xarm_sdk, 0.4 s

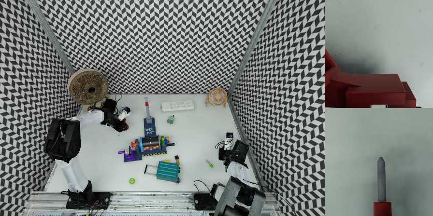R 254 -409 53, 67 -14 -73, -11 -99 9, 13. L 402 202 55, 26 -27 -93, -63 -77 5, 41. Camera -114 -60 871, 64 1 -77, 1 -100 -1
right.set_servo_cartesian([253.6, -408.9, 52.6, 172.9, -43.0, -1.6])
right.set_gripper_position(119)
left.set_servo_cartesian([402.0, 202.2, 55.4, 176.8, -21.9, -38.0])
left.set_gripper_position(378)

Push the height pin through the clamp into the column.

right.set_servo_cartesian([321.4, -388.3, 97.9, 153.5, -48.5, 30.7])
right.set_gripper_position(0)
left.set_servo_cartesian([450.1, 162.2, 113.1, 161.9, -40.8, -18.5])
left.set_gripper_position(263)
